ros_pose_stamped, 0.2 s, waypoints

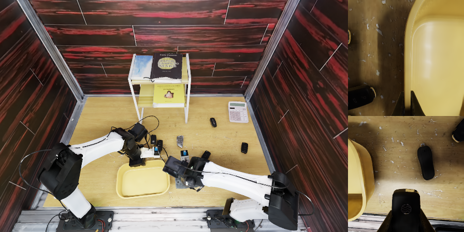R 136 -114 105, 25 3 -97, 8 -100 -1, 33. L 238 89 56, -7 -26 -96, -99 -9 9, 5. Camera -121 -53 891, 62 -1 -79, -1 -100 1
right_pose: {position: {x: 0.1355, y: -0.1135, z: 0.1052}, orientation: {x: -0.991, y: -0.041, z: -0.125, w: 0.010}}
right_gripper: {position: 0.0331}
left_pose: {position: {x: 0.2375, y: 0.0892, z: 0.0563}, orientation: {x: 0.736, y: -0.663, z: 0.061, w: 0.119}}
left_gripper: {position: 0.0045}

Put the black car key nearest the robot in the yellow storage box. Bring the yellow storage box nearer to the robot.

right_pose: {position: {x: 0.1356, y: -0.1134, z: 0.1054}, orientation: {x: -0.991, y: -0.041, z: -0.125, w: 0.010}}
right_gripper: {position: 0.0200}
left_pose: {position: {x: 0.2374, y: 0.0892, z: 0.0560}, orientation: {x: 0.736, y: -0.663, z: 0.061, w: 0.119}}
left_gripper: {position: 0.0000}
